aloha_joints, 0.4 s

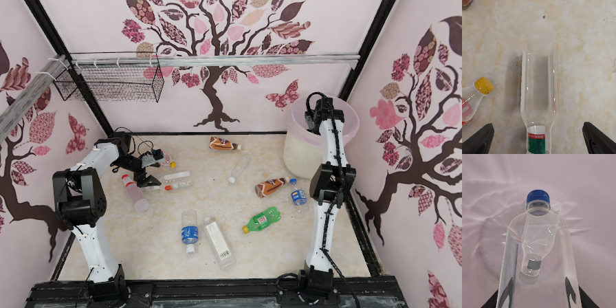R joints -12 143 148 -73 5 -22, 546 -431 152, 36 -15 -92, 13 -97 21, 51. L joints 5 120 95 -61 38 82, 425 245 105, 12 -59 -80, -98 -22 1, 89. Camera -115 -58 887, 63 -1 -77, -2 -100 -1
[0.096, 2.100, 1.665, -1.064, 0.655, 1.427, 1.00, -0.203, 2.499, 2.590, -1.275, 0.081, -0.388, 0.58]

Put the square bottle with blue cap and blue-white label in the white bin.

[0.096, 2.100, 1.665, -1.064, 0.655, 1.427, 1.00, -0.207, 2.513, 2.576, -1.258, 0.083, -0.383, 0.43]
